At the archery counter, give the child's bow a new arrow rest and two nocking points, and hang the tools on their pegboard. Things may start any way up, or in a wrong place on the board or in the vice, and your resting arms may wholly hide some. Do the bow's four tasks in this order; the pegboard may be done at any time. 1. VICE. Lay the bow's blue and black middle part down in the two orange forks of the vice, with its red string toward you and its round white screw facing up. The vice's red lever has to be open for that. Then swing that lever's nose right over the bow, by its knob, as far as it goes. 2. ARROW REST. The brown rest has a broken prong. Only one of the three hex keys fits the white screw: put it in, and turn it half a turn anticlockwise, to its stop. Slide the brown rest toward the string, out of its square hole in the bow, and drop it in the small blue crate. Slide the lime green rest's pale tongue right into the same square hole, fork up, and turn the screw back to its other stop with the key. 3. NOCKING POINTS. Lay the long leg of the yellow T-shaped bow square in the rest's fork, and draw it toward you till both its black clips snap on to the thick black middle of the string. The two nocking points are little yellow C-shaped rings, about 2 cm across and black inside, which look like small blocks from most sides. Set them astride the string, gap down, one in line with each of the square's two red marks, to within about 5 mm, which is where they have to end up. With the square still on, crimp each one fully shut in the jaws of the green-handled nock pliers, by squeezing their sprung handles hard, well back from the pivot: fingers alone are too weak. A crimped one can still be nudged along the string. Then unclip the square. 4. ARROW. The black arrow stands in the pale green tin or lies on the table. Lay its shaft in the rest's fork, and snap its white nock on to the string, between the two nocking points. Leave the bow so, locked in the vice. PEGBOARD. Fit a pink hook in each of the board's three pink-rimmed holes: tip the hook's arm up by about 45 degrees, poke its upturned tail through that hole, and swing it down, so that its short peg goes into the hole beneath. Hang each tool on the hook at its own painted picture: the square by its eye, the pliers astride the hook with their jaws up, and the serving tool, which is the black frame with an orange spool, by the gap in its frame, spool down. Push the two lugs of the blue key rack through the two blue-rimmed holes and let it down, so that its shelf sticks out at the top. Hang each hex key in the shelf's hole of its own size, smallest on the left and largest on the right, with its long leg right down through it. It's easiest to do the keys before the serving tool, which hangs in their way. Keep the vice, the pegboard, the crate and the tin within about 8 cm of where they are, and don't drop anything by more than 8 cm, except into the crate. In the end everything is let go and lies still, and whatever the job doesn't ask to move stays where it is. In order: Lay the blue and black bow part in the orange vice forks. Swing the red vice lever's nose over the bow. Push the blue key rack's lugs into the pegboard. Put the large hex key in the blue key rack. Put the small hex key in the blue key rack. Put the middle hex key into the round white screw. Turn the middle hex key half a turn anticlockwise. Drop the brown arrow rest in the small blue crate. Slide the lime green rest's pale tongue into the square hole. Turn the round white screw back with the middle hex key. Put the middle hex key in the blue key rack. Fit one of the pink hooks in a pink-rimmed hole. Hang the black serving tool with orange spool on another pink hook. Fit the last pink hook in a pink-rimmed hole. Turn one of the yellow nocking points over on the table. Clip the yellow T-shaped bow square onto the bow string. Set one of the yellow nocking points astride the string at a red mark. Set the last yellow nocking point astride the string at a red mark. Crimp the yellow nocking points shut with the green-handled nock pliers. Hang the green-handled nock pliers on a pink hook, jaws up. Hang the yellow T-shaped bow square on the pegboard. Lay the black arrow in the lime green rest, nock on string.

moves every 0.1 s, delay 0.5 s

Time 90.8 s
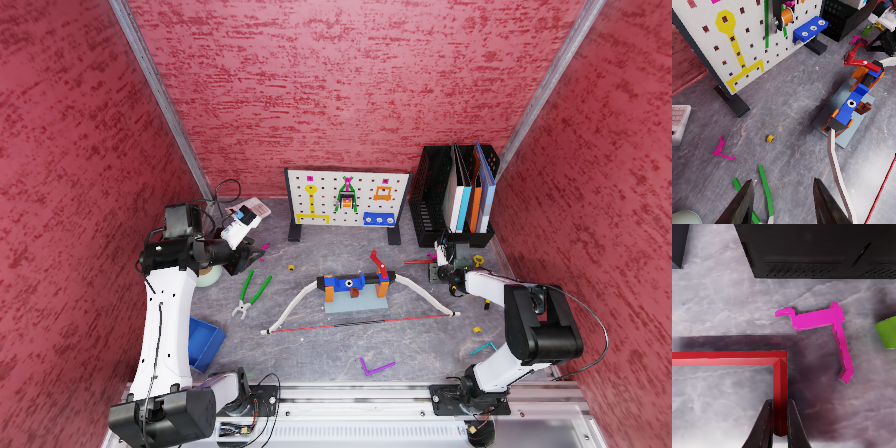C551 R590713376498582557600499505009 L455648352553564556572501430044

R491454520517476490491
R492452520520477490491
R493449522522478490491
R492447522524479490491
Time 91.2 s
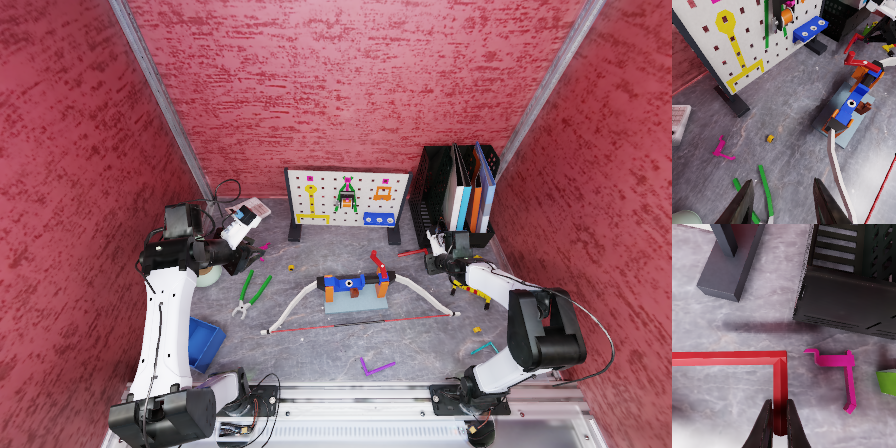C551 R584704381490578562597494524009 L455648352553564556572501430044

R490444522526480490491
R487443520527480489491
R485443519527480489491
R483442518528481489491
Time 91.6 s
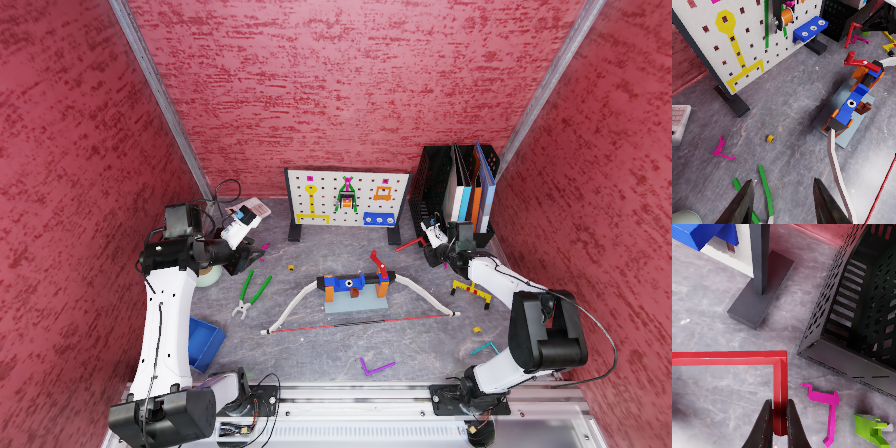C551 R581694387482571568589482542009 L455648352553564556572501430044

R481442516528481489491
R480443513529482489491
R479444511529482489491
R476445509529482488491
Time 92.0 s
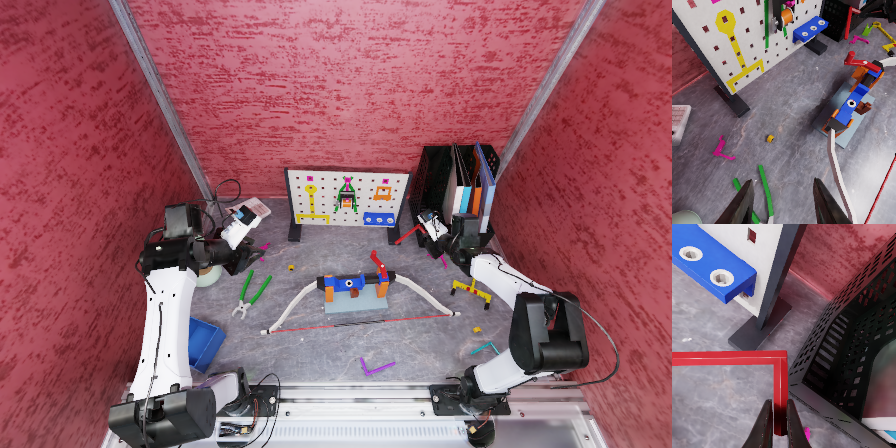C551 R579684393475559577578465552009 L455648352553564556572501430044

R475446508529482488491
R474448506529482488491
R474452505529483487491
R474458504528484487491
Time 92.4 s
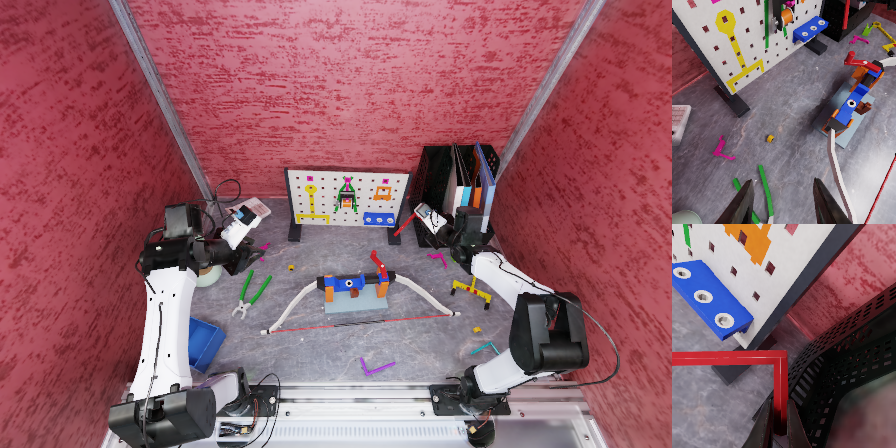C551 R575674398468545583566447554009 L455648352553564556572501430044

R475464504528484486491
R477470504527485486491
R479473503527486485491
R481476504528487485491
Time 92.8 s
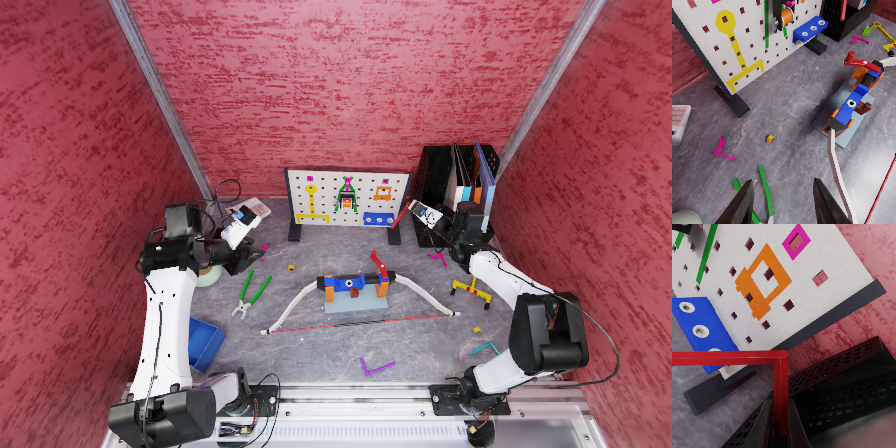C551 R569662401459529586551429548009 L455648352553564556572501430044

R483477504528488484491
R490483505527490484491
R495487506526492483491
R501492506524494483491
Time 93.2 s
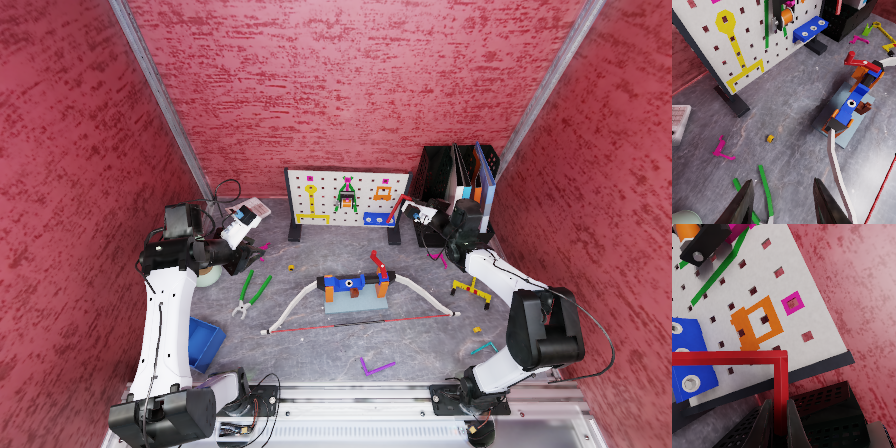C551 R562655403450516585536414537009 L455648352553564556572501430044

R505496507522495484491
R510498506518497486491
R512499506515498488491
R508496502511498492491
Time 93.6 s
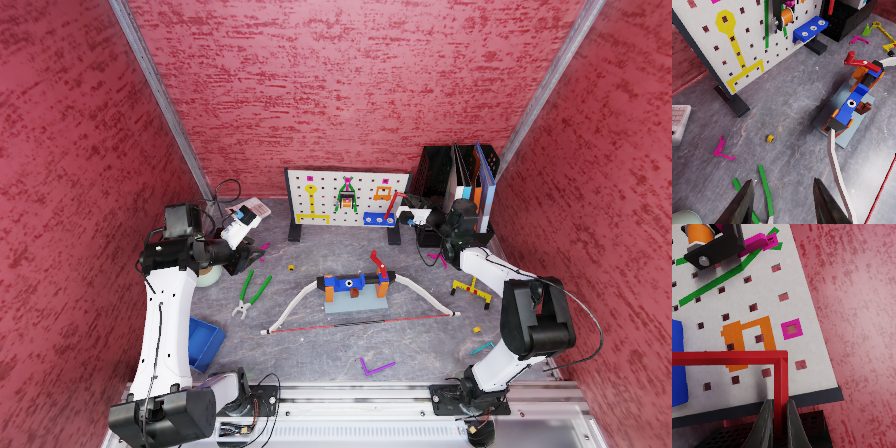C551 R558653405443506582520404521009 L455648352553564556572501430044

R504496500509498494491
R502498499507498496491
R502501499505499498491
R502505500504499498491
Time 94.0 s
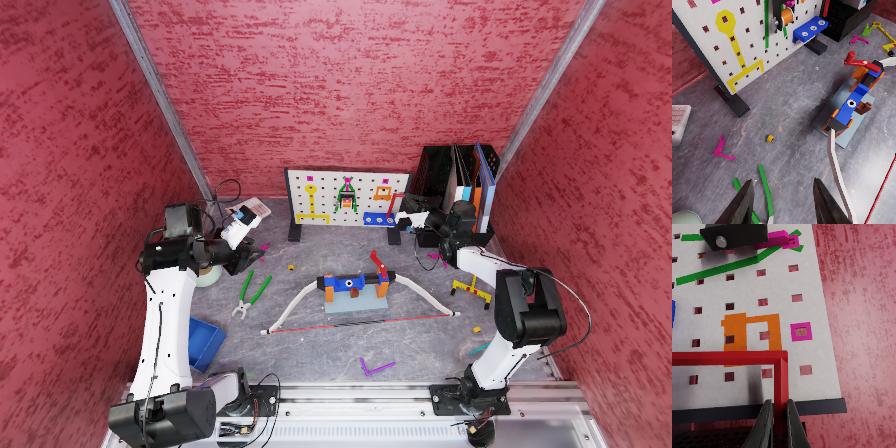C551 R559656408440501580507400507009 L455648352553564556572501430044

R502507499503499498491
R502509498
R502511498
R502512497
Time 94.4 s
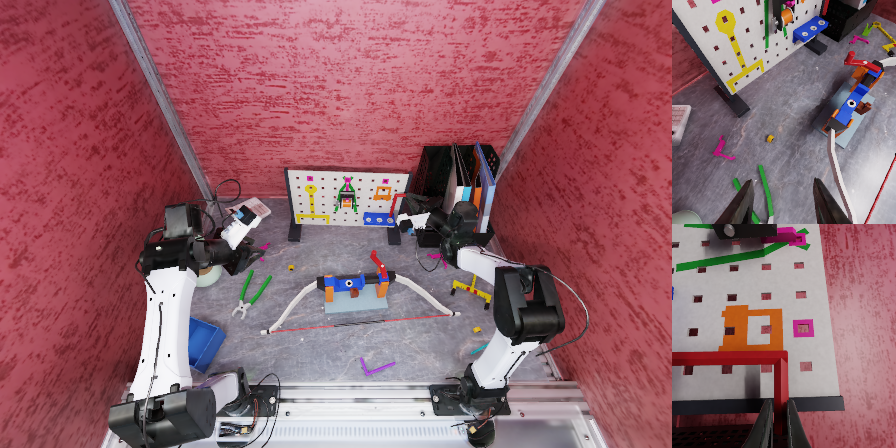C551 R560656408439499579502400500009 L455648352553564556572501430044

R503512497
R503511496
R503508497
R503508497
